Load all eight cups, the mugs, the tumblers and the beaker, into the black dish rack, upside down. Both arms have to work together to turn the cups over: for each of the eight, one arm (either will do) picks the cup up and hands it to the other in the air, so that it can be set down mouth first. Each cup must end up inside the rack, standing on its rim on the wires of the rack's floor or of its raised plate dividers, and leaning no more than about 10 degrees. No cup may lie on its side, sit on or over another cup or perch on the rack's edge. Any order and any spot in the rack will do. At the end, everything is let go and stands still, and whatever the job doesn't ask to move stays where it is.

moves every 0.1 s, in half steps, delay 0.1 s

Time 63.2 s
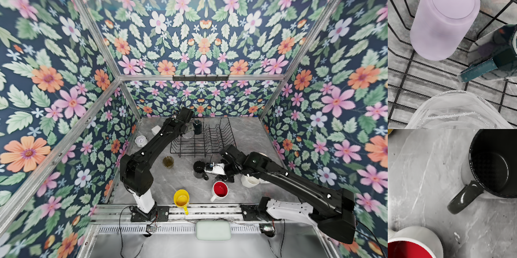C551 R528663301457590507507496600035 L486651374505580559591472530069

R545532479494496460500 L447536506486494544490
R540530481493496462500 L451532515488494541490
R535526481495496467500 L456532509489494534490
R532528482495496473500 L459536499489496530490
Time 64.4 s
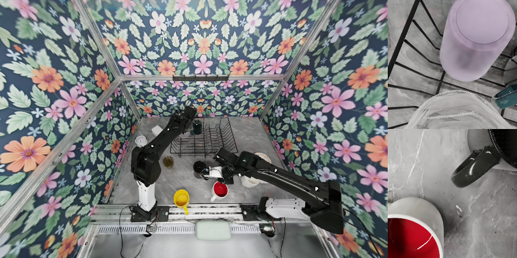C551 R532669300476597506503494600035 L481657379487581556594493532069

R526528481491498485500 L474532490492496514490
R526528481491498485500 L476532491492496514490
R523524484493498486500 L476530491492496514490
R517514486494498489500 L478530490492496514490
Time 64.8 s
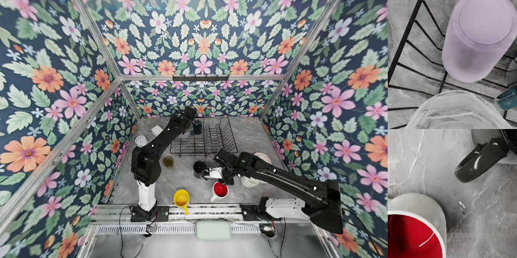C551 R533671299479598504502496600035 L480658379485581556594495533069

R512506492496498494500 L483526490493498510490
R509502495 L487516490495498506490
R505502498 L492506494
L496496498
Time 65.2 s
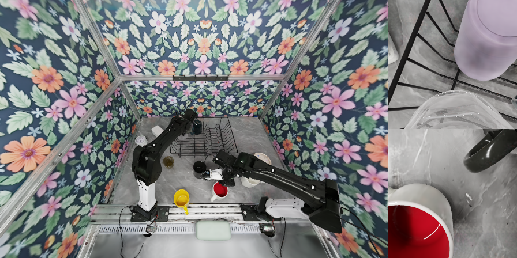C551 R535672298482598503501497600035 L478661379481582554594500534069

L499496497
L501496498
L501496498
L503496499
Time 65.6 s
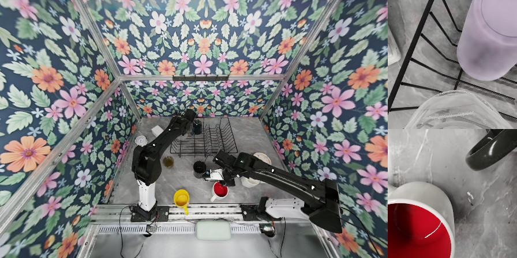C551 R535672297483598502501498600035 L477662378480582553594501534069

L503496499
L503494499
L502494501
L502494501
L502494501
L502494501
L502494501
L502494501
L502496501
L502494501
R495512502503500503500 L507506510503500497490
R491526505504500506500 L509518519507498494490
R490546507504502506500 L511540525507498494490
R487556509504502506500 L512564527507496494490
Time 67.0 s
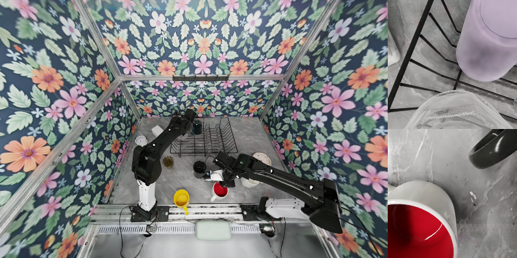C551 R536677297483599502501498600035 L478662380481581555594498534069

R485556509504500506500 L509584524
R484552510504500506500 L510592522501498498490
R484542510505500504500 L507588519
R487534509 L506580516498498499490
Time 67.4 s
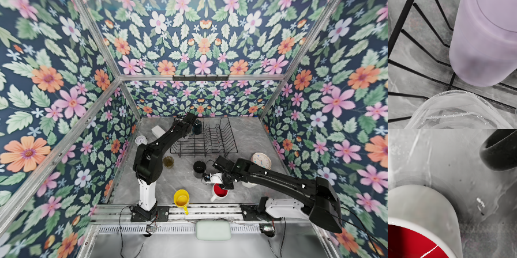C551 R536685296483599502501498600035 L479671381481581555594498535069

R490522508501502503484 L503564512
R492514507502502501484 L502554510
R493508506500502500491 L498546504
R495508502 L497540501497498501490
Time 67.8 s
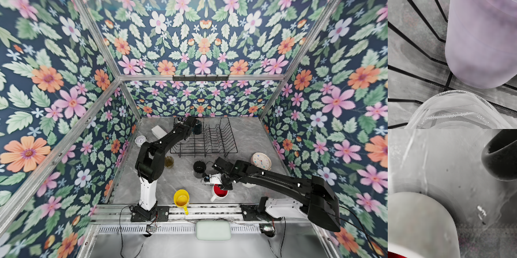C551 R536688297482598503501497600019 L479677382481581555594498535069

R497506503500502500481 L497534501497498501517
R497506503500502500481 L497532501497498501517
R499508502499502497493 L497532501497498501516
R499508502499500497493 L496532498
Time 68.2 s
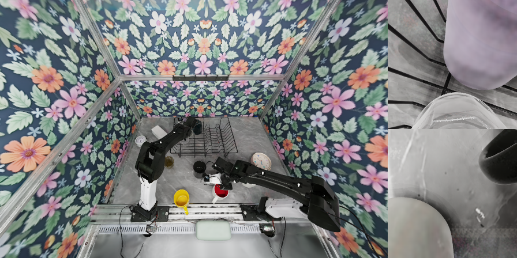C551 R535688297481598503501497600008 L480678383482581556594497535085

R499506502499500497493 L495534496
R499506502 L494534495495498502500
R502484501495502496493 L494512484492498503500
R505460498493502492493 L494484475491498505500
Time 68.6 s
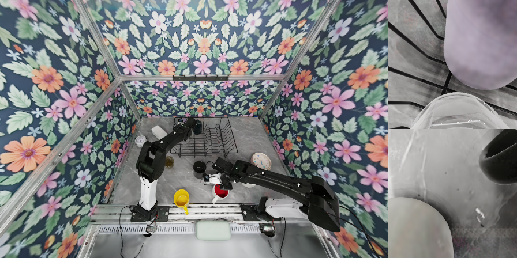C551 R535688297482598503501497600008 L480681382481582555594498535085

R489414506493504497493 L501432465493498501500
R468370518493506506493 L511388457
R461358517490516522493 L522346451505504485500
R476404504489516519493 L522366457507506484500
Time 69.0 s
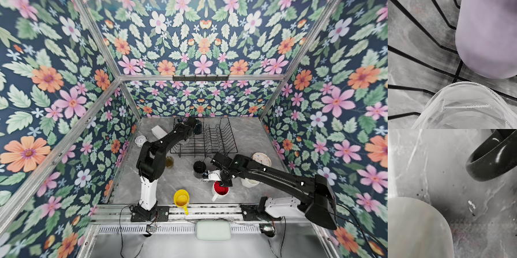C551 R533676299482598502502498600008 L479677379479584550593501537085

R491422485479522521493 L524360447511508472500
R491436481476524524493 L525380441509510462500
R477424492479530537493 L525390430507514455500
R470428499485526537493 L524410434506514459500
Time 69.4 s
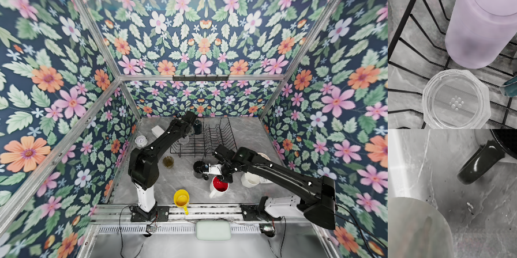C551 R532668300476597496512507599008 L481659374489582556593489535085

R463432503485528542493 L524424434507516455509
R456432509485530548493 L526436433507518451509
R453432516484536554493 L526440428511520443505
R450434519483536556493 L526426433516520437500
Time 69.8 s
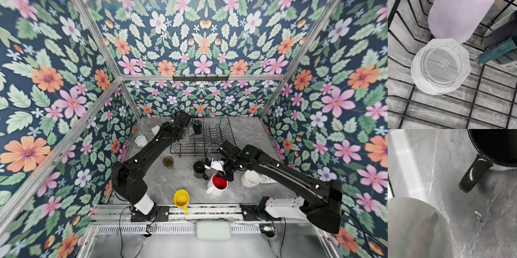C551 R530663301463593494526516595008 L482651363507581558591471530094

R450440517480534557493 L529418436521522435500
R450442519479534556493 L533418438522524433500
R452438522480534559493 L534426436521524435500
R452432524481532562493 L534428434523526436500
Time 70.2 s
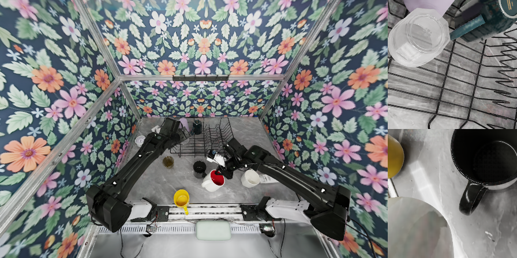C551 R527661304446584495540531586008 L482645352531573561581446523094

R454426529481532562493 L533428432523526436500
R455422532482530564493 L533424432525528436500
R456418533482528564493 L532422431525528435500
R461414533483526565493 L531420428527530436500
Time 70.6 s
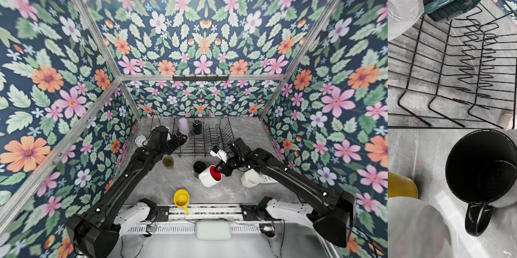C551 R526659308432573499550548572008 L482642342552558563565425515094

R463408534485526566493 L530422424527530436500
R466404535487524567493 L531420422528532438500
R470400537488524565493 L531420417530534439500
R475394541488522565493 L530420415530536439500
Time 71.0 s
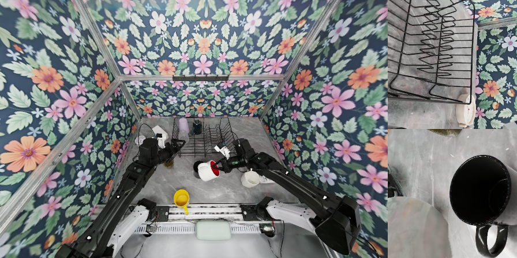C551 R525657313418557506552569551008 L483638330571534562540408505094

R479390541490520566493 L534424412531538442500
R484388541490520566493 L536426411532538444500
R485386537492520565493 L551436413532540449500
R488382536496518562493 L560444417530540454500
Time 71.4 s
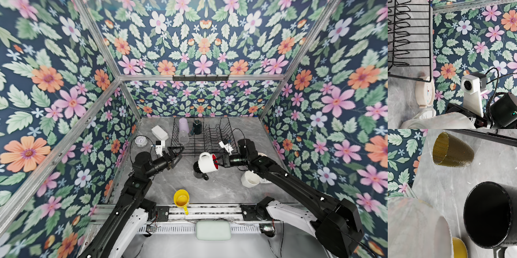C551 R525655319411544513546583532008 L486636321581512557518402496094

R488386527505510553493 L552444434527534464500
R486386526508510550493 L544450461522524475500
R487390523509508548493 L539454483520518485500
R488396521510510546493 L538468489516516490500
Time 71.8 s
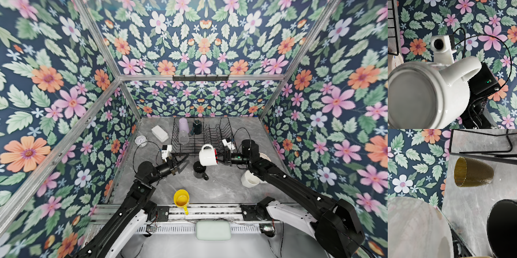C551 R525651323407531520534593516008 L494635314589498545503401490094

R490402517516506538493 L526472487514512493500
R483402518512508541493 L511462485518508490500
R478406519510512544493 L504456482518506490500
R480412519512512541493 L504458482518506490500
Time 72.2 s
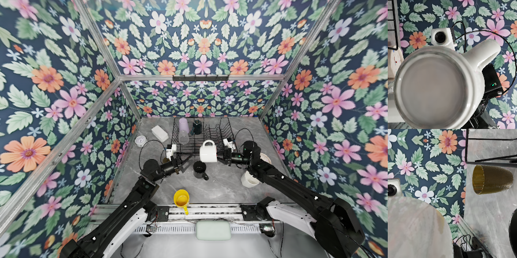C551 R524648325405520525522597504008 L498636315591498542502400491094

R480420515515508533493 L504464482516506494500
R481418513520506529493 L504464482516506494500
R481420509522504528493 L502468486513506495500
R480428506521504525493 L501476489511504496500
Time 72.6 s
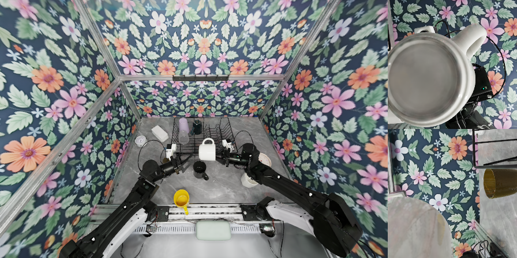C551 R522648326405517527516599497008 L498634314591495541500401489094

R482430505522504523493 L502484492508504497500
R488426508525504522493 L502490495504502500500
R491422509529502522493 L502494496
R492420512530502520493 L501498498
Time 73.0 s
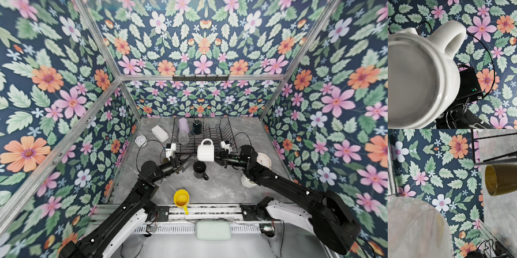C551 R521650325405516527514599493008 L498632313591492540498401485094

R493420510531502519493
R493420510531502519493
R493420510531502519493
R494420508531502519493
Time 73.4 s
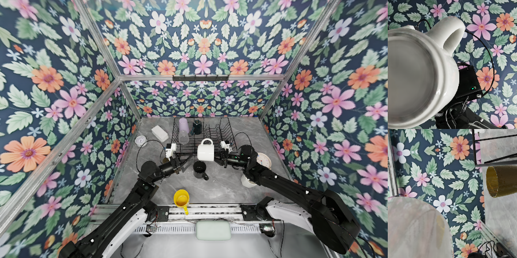C551 R521650325405515528514599493008 L498631313591492540499401484094

R495426506529500518493
R496432505526500516493
R496440505522500514493
R498454504517500510493
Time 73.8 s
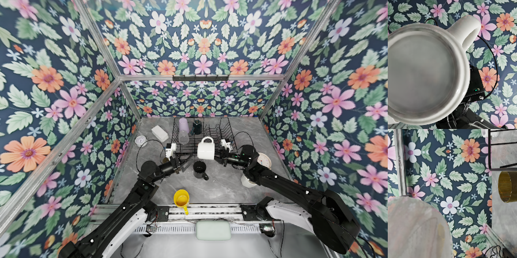C551 R520644326405508529509600501008 L498631313591493540499401485094

R500470500512500508493
R501486498505500502493
hold
R500506500
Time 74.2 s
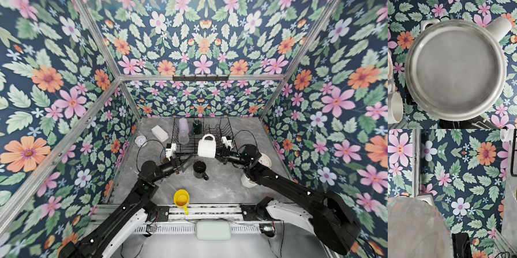C551 R520639326404503529505600507008 L498632313591493540499401485094

R500508500
R500508500
R500506500
R500506500
R500506500
R500508500
R500506500
R500506500
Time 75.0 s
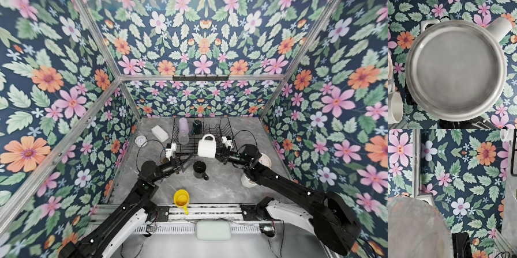C551 R520639326404503529505600506008 L498632313591493540499401485094

R500504500
hold
hold
hold
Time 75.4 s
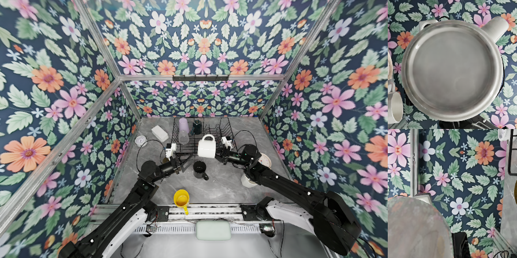C551 R520640326404504529506600505008 L498632313591493540499401485094

hold
L512496503502498496500
L523494506504496495500
L540492514505496494500
L547492526504494495500
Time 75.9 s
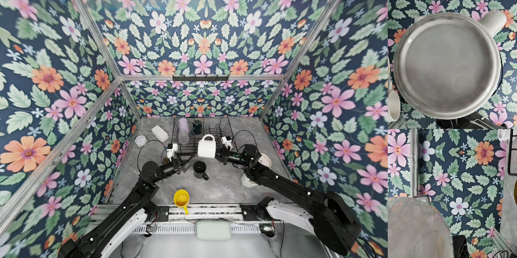C551 R520640326404504529506600506008 L501631312592492538498401484094

L546488539504492495500
L540480542507492494500
L526474534508494493500
L520472529510496493500
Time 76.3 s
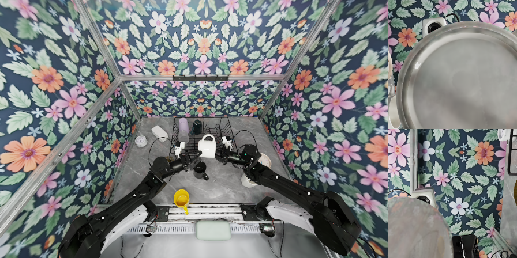C551 R520640326404504529506600506008 L509633317592495539500401488094

L518478524507496494500
L516484523506498496500
L515490520504498495500
L509492513
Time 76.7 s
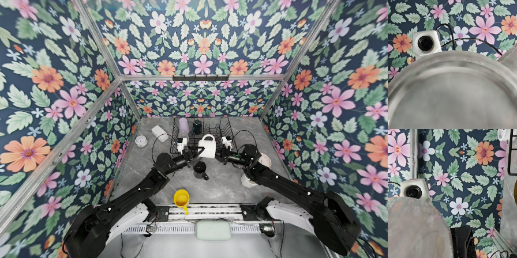C551 R520640326404504529506600506008 L512631321592493539499401486094

L508492512
L509490513
L512490517
L509492513
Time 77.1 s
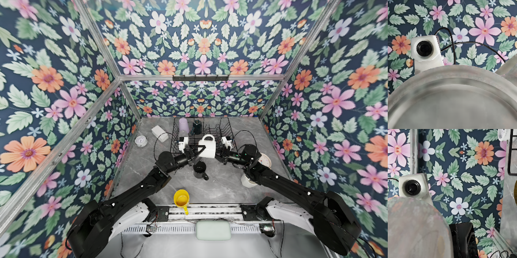C551 R520640326404504529506600506008 L513631323592493539498401486094

L507494510503498499500
L505494509
L503496508
L504502506
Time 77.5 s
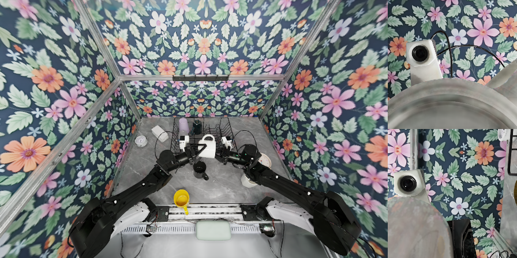C551 R520640326404504529506600506008 L514630324592492539498401485094

L502504505
L502502505
L502502505
L500500504
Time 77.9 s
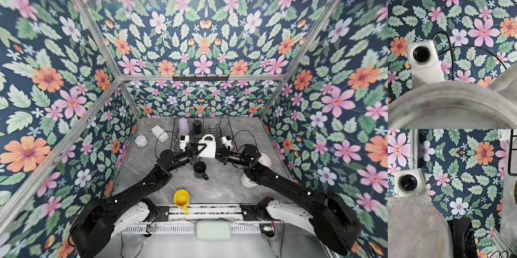C551 R520640326404504529506600506008 L515630324592492539498401485094

hold
hold
hold
hold
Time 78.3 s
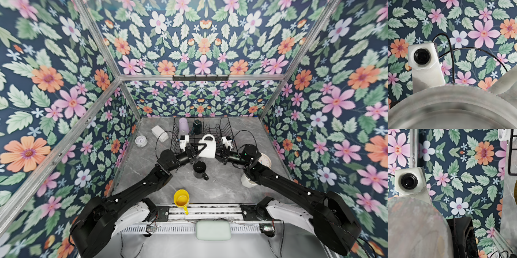C551 R520640326404504529506600506008 L515630324591492540498401484094

hold
hold
hold
L500502500497500501460
L500502500497500501460
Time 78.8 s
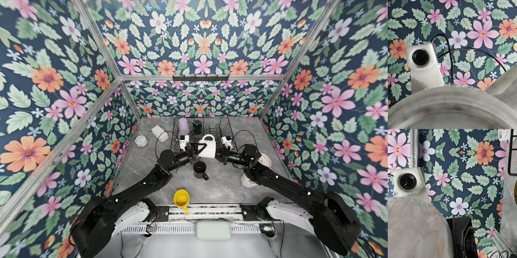C551 R520640326404504529506600506008 L515630325591492540498401485085

L501500498500500500460
L501500498498500499460
L501500498498500499460
R500502500500500500529
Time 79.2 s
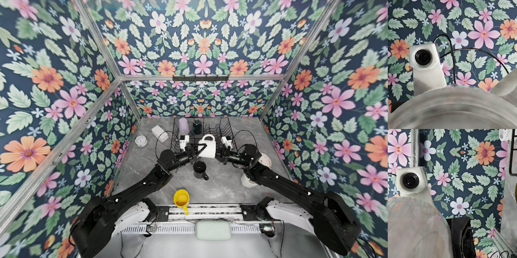C551 R520640326404504529506600506008 L515630325591492540498401484086

R500502500500500500529
R500506500498500499521
R500520500493500497500 L498490499
R500520500493500497500 L498490499
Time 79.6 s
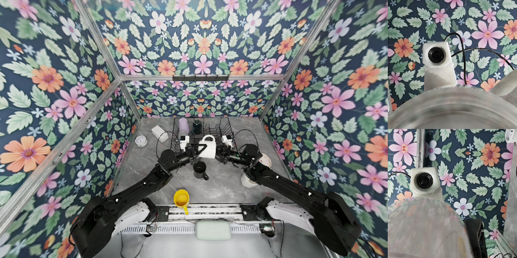C551 R520637326404501529504599509036 L515632325591494540499401487086

R500520500493500497500 L498490499
R528522491491496496500 L498490499
R558524485491492496500 L498490499
R578530483490494493500 L501508512502498510490
R583536483489498491500 L503526523501494522490
R565554479485500480500 L506542540500492539490
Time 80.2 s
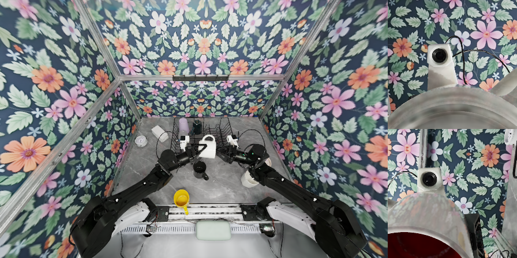C551 R528636326405500530504599511036 L515632325591495540500401487086

R552578478482502468500 L508542554500490548490
R537596477478504457500 L504536563503488552490
R531598479478506452500 L497538565504488554490
R528590478479506449500 L492542560503490556490
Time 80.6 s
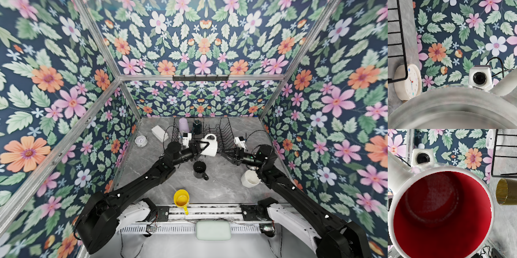C551 R536641323406514532518598511036 L517638333588517545524404490086

R531586475481508445500 L489546559500490557490
R536584470481508441500 L486544555499492559490
R538584465481506436500 L484542554499492559490
R543580458482504434500 L480538553498494558490
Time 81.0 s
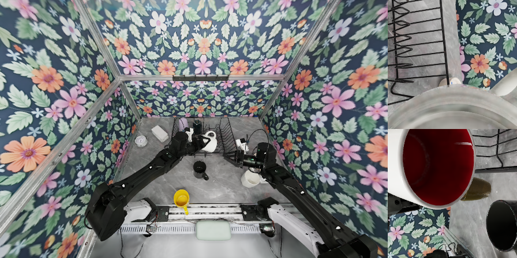C551 R540646321413535536541591509036 L517644343577540549550413493086

R549578454480502434500 L475538550498494558490
R557574451480500434500 L471538548498496558490
R560570450478500433500 L468538547495496559490
R565566449478498433500 L464538545495498559490
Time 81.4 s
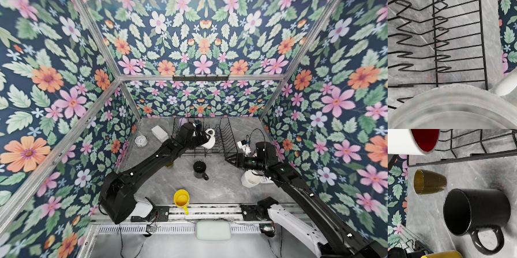C551 R544650318425555536561579508036 L516648351565557550568427495086

R568566448476498432500 L462538544494498561490
R575562446476498432500 L457538542492498560490
R578558445476496432500 L455538541491498562490
R582552445475496434500 L450540537491498562490
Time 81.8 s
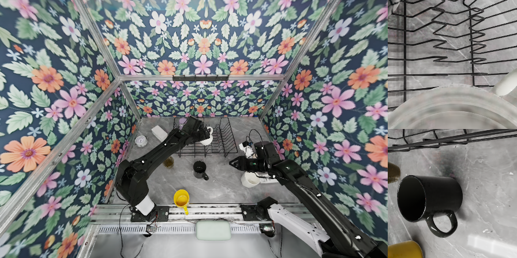C551 R551653314443574534581559508036 L515651360548572550584446497086

R585548444474494433500 L447540535489498563490
R588544443474494433500 L442542531489498563490
R590540442474494433500 L440542530489498563490
R572536449476496447500 L443534514490498550490
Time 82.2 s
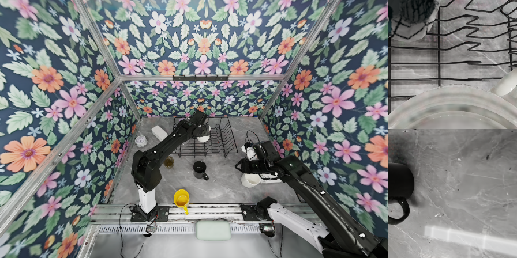C551 R561656310467589530594532508036 L512656369526583550596472498086

R566534451477496454500 L448534509490498546490
R562532456478496457500 L450532508490498542490
R559530459479496460500 L456528515492498541490
R551526462479496464500 L458526509492498536490
